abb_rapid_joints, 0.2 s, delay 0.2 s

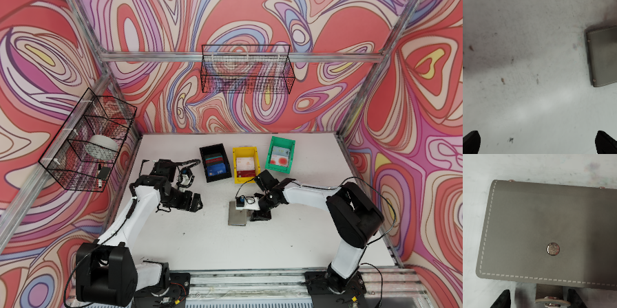R joints 38 104 59 -29 -23 -50, 250 -27 23, -2 48 -88, 100 2 -1, 46. L joints -8 74 55 -57 20 6, 247 216 123, 19 -36 -91, -29 -91 30, 91. Camera -130 61 878, 64 -1 -77, -1 -100 0
T_ROB_R: MoveAbsJ [37.7,104.1,59.3,-29.3,-23.0,-50.5], vmax, fine, tool0;
T_ROB_R: g_MoveTo 46.3;
T_ROB_L: MoveAbsJ [-7.7,73.9,55.0,-56.8,19.8,6.0], vmax, fine, tool0;
T_ROB_L: g_MoveTo 91.0;

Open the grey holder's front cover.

T_ROB_R: MoveAbsJ [36.4,102.9,56.4,-26.0,-26.2,-50.9], vmax, fine, tool0;
T_ROB_R: g_MoveTo 47.5;
